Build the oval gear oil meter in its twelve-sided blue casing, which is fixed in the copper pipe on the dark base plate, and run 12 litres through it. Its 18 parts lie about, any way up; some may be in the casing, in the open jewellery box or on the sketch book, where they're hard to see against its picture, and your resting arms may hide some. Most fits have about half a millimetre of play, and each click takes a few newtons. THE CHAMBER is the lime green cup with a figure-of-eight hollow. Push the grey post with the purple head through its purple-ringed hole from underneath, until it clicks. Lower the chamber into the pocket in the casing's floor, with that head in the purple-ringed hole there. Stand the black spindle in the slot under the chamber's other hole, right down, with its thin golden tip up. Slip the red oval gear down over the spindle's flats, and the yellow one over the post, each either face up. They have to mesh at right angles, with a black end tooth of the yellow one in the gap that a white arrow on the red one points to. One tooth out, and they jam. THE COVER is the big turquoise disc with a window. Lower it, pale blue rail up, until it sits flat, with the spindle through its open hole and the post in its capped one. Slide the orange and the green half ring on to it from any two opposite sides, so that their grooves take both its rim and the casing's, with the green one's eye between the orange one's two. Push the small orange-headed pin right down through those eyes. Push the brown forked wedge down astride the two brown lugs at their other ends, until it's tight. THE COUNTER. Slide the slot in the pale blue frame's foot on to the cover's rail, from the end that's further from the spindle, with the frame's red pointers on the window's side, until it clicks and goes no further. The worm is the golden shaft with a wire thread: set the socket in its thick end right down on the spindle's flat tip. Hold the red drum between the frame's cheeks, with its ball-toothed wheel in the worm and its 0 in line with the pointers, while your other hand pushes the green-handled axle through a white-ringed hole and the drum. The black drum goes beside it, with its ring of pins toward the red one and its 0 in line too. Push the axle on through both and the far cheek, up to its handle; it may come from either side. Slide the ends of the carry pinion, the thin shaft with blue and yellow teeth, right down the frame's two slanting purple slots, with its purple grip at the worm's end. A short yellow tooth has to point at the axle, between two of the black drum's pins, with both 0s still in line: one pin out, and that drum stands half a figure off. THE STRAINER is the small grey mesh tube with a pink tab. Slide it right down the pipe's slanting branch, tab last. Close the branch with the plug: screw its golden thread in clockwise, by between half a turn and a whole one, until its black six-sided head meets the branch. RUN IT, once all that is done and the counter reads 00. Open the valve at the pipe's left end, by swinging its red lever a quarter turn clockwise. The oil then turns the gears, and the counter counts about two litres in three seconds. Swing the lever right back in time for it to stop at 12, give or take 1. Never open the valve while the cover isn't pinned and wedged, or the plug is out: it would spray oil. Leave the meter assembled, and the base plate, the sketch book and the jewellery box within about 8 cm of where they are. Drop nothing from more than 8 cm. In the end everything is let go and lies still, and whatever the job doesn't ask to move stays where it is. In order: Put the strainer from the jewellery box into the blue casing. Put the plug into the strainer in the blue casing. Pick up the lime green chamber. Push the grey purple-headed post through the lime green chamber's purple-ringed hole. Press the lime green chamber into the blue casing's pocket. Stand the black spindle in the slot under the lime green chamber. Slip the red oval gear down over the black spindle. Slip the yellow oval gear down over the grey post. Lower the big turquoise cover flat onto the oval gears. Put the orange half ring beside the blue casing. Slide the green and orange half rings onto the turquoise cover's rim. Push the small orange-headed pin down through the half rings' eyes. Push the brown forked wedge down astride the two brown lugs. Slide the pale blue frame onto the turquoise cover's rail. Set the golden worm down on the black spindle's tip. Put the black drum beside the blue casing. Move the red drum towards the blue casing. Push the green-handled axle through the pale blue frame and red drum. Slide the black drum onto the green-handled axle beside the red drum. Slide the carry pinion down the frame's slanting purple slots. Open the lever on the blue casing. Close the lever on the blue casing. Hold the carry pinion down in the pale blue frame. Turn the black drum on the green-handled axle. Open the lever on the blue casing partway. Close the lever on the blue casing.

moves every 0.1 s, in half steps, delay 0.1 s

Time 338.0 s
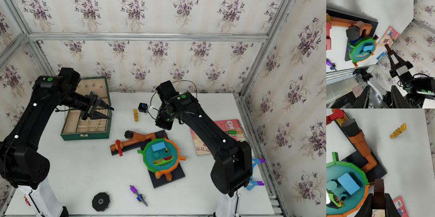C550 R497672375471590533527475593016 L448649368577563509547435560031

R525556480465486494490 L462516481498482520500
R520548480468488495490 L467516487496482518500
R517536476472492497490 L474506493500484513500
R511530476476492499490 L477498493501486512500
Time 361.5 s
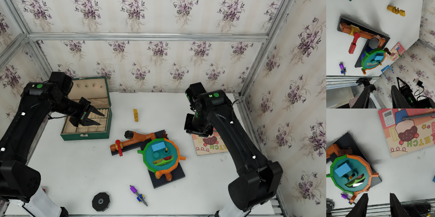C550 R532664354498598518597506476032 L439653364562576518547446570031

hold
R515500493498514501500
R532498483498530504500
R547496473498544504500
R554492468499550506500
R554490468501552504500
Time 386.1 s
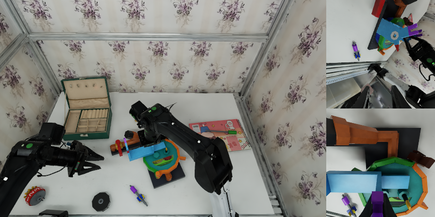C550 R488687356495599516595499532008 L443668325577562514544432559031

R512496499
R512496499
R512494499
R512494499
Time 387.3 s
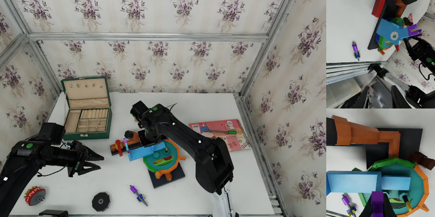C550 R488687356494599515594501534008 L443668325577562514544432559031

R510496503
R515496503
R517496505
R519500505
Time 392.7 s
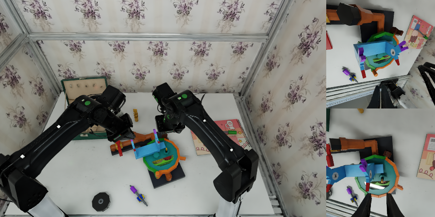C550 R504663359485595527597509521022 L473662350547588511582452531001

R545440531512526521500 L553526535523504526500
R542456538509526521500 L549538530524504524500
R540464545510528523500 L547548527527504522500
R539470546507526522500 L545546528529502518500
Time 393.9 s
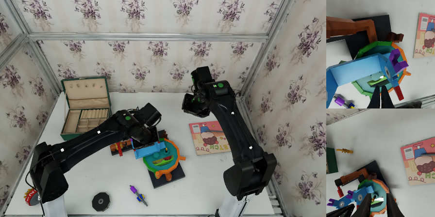C550 R527657377480589541595529484022 L490680353528592526594468513001

R559594533477510487500 L511518511511498501500
R568590518475508481500 L510510513510498503500
R572584507474504477500 L507504512508498501500
R569576497476502476500 L504502512506498501500
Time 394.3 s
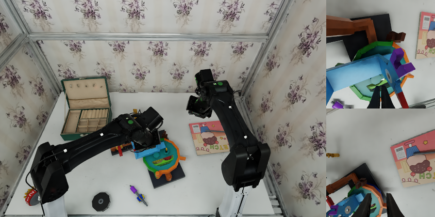C550 R535667381486593533594523476022 L491683353527592528594469511001

R562566492477500477500 L501502512506498501500
R545554493481498482500 L501504512506496501500
R541552494482498484500 L501504512506496501500
R538548490483498485500 L502504509
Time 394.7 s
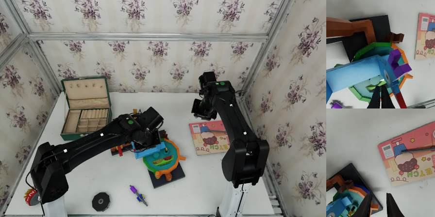C550 R542671380493596527596514474022 L491683353528591530594468511001

R541546491483500485500 L501504504
R538546490483500485500 L501506502
R537544492485500487500 L500506500
R532544493483500488500 L499504498
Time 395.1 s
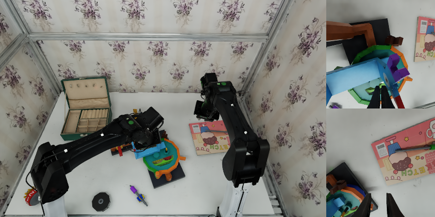C550 R545673379497597524596509474022 L491683354527591532594468511001

R534544491483500488500
R534544491483500488500
R529540495487500490500
R523538497487500493500
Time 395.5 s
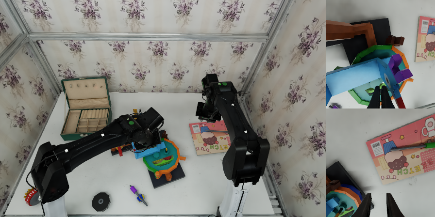C550 R548674378500598521597505474022 L491683354527591531594468512001

R519538498488500494500
R514534499489500493500
R514534499489500493500
R516534500489500493500
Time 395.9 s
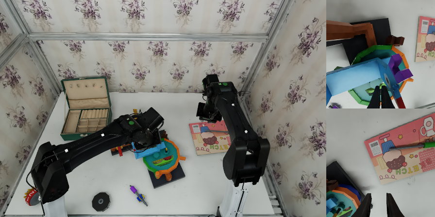C550 R549675377501598520597504474022 L491683354527591531594468512001

R513532500491500495500
R509520498493500498500
R504506499
hold
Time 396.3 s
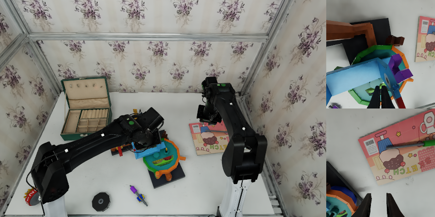C550 R550679377503599515597501474022 L491683354527591531594468512001

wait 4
R500496503
hold
R500496503
R498496501
hold
hold
L502512499
L503522500
L504526502
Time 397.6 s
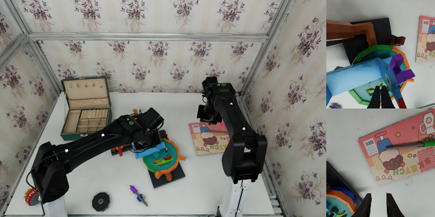C550 R551679377503599515597501475022 L491684354526591531594469512001

L507522505
L511516507
L511516507
L512514509
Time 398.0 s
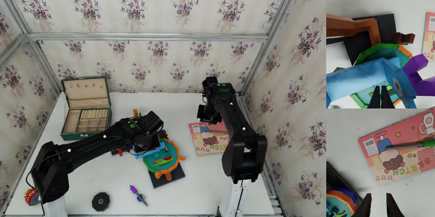C550 R551679377503599515597501475022 L490688353525592530595470512001

L511516507
L511514507
L509512505
L509508505
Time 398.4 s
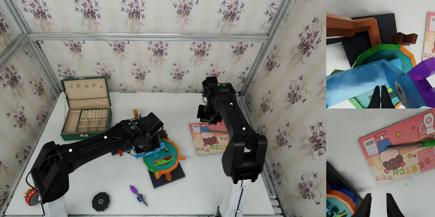C550 R551679377503599515597501475022 L490690354526592531594469512001

L509506505
L507506505
L507506505
L505506503
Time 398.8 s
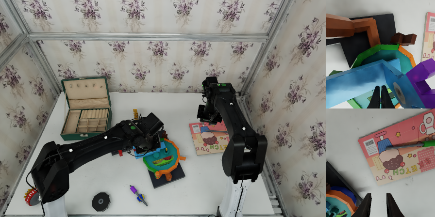C550 R551679377503599515597501475022 L491690354526591531594469511001

L504504502
hold
hold
hold
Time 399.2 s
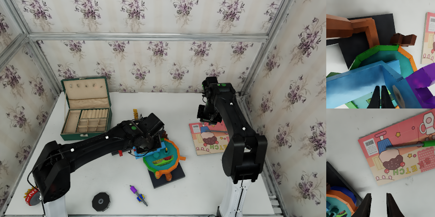C550 R551679377503599515597501475022 L491691354527591531594469511001

hold
L506498501
L511498504
L517496505
L519488508502502496500
L520480510
L519478511
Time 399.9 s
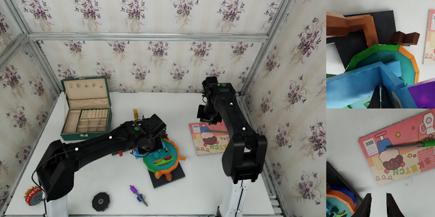C550 R551679377503599515597501475022 L493693354526592530595470511001

L523478510
L523482510
L526480510
L527480509
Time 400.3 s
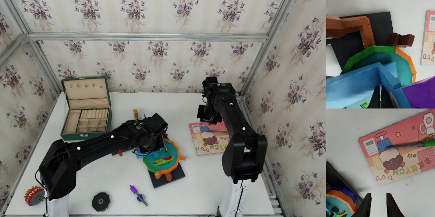C550 R551679377503599515597501475022 L495693355526592530594469511001

L529480511503500495500
L525480509503500495500
L522478508503500495500
L522478508503500495500
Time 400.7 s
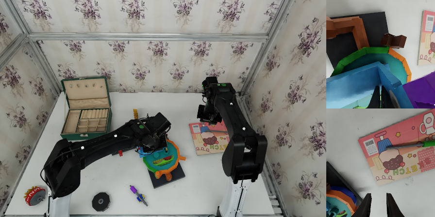C550 R551679377503599515597501475022 L498692356527591530594469511001

L523478510503502495500
L526478510503502495500
L525480509503502495500
L522480508503502495500
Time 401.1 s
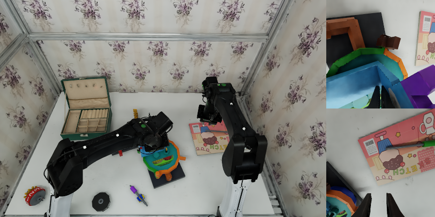C550 R551679377503599516597501475022 L500692356527591530594468511001

L527480512505502493500
L533480513504502492500
L537480514505502491500
L542478515507502489500
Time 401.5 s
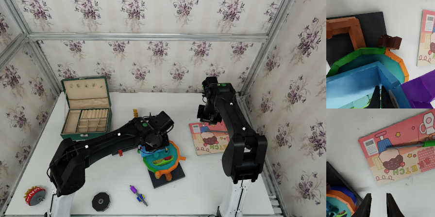C550 R551679377503599516597501475022 L499692357525592529595471512001

L548476516509502488500
L552474518509502485500
L550472519509502485500
L548472519508504484500
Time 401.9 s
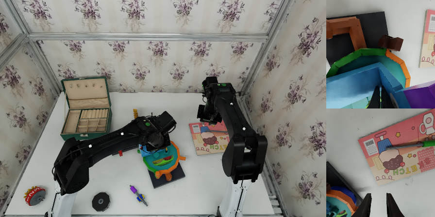C550 R551679377503599516597501475022 L501693357522593529596473513001

L542470515508504484500
L538466513508504481500
L540464512508504481500
L540466512509504483500
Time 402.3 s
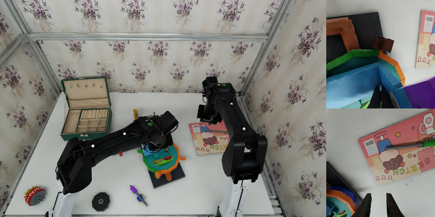C550 R551679377503599516597501475022 L503693358524592530595472512001

L535466513508504484500
L533468513508504484500
L531468511506504485500
L530470512506502485500
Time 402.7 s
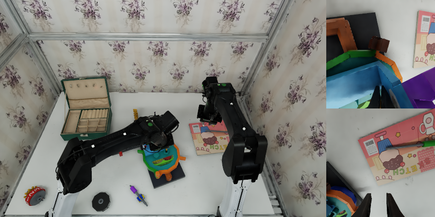C550 R551679377503599516597501475022 L504693358525592530595470511001

L530470512506502485500
L526472510506502488500
L523474510506502488500
L523476510506502488500
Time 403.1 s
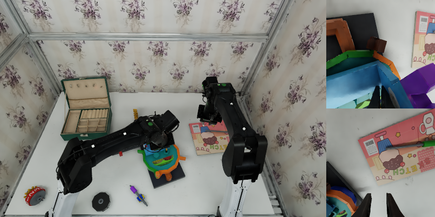C550 R551679377503599516597501475022 L505692358526592530595470511001

L523476510506502488500
L523478510506502488500
L501486507505500493500
L479496506503496500500
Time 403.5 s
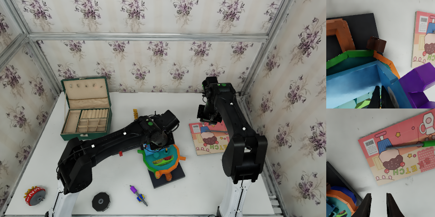C550 R551679377503599516597501475022 L505692358526592530595470511001

L479480506
L481466505
L483452501
L483438501
L485434510506502501500
L486440518508504504500
L485448527511508504500
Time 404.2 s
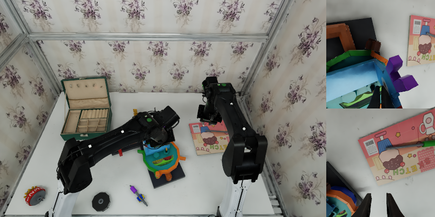C550 R551679377503599516597501475022 L505685359527591531594469511001

L488458530511512507500
L490466539515514509540
L485472542515516513540
L459488542513516526523
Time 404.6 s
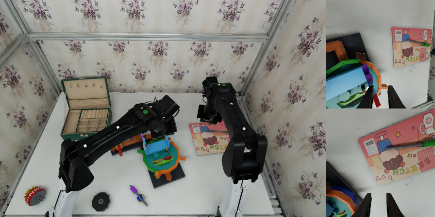C550 R551679377503599516597501475022 L509672364535586538592462502031

L441496548512516531500
L421502555514516537500
L408506557518516539500
L413514545515512539500
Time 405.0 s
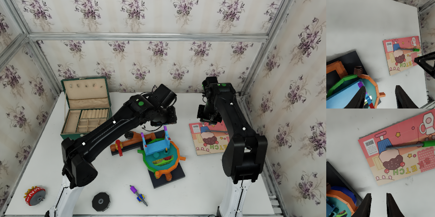C550 R551679377503599516597501475022 L508664374538580546592463489044

L409520546517510538500
L402520547522510534500
L397518547523510533500
L389510549527506527500
